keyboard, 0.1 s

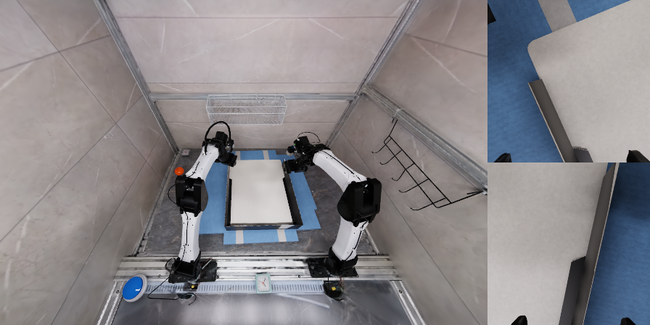R 270 662 498, -17 94 28, 97 11 21, 65. L -89 666 561, 21 91 35, 93 -8 -37, 76. Camera 799, 0 77 64, 100 0 0

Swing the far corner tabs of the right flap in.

R> f1 w15 i1 q1 z10
